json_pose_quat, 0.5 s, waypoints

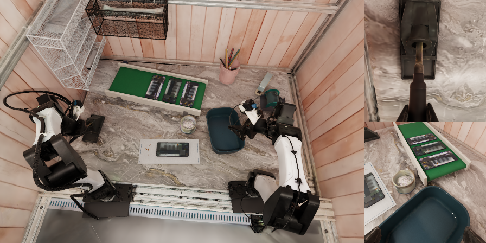R 247 -238 186, 55 67 -51, 77 -64 -2, 92. L 245 432 104, 17 -5 -98, -12 -99 3, 19. Camera -151 0 942, 46 -2 -89, -3 -100 0
{"right": {"position": [0.247, -0.238, 0.186], "rotation": [0.218, -0.789, -0.363, -0.446], "gripper": 0.092}, "left": {"position": [0.245, 0.432, 0.104], "rotation": [0.019, 0.994, -0.056, 0.087], "gripper": 0.019}}

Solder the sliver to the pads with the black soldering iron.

{"right": {"gripper": 0.093}, "left": {"position": [0.269, 0.428, 0.087], "rotation": [0.023, 0.994, -0.051, 0.091], "gripper": 0.000}}
